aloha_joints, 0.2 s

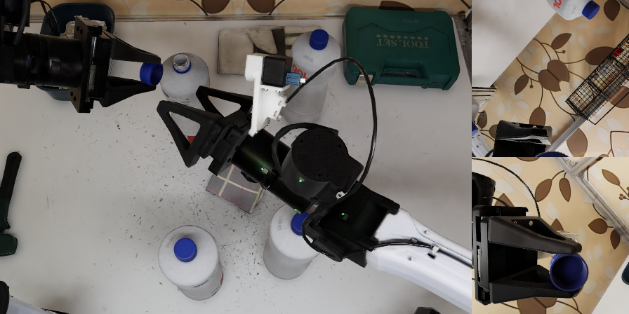R joints 53 79 60 25 0 44, 278 61 386, 60 80 11, 62 -37 -69, 90. L joints -9 94 115 -76 53 -79, 325 117 384, 22 -84 -50, 68 -24 69, 30. Camera -1 -2 854, 40 1 -92, 0 -100 -1
[-0.166, 1.638, 2.001, -1.323, 0.929, -1.382, 0.33, 0.923, 1.382, 1.054, 0.429, -0.001, 0.768, 1.00]

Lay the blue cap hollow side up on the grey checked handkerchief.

[-0.164, 1.636, 2.006, -1.337, 0.940, -1.383, 0.15, 0.925, 1.395, 1.056, 0.415, 0.019, 0.768, 1.00]
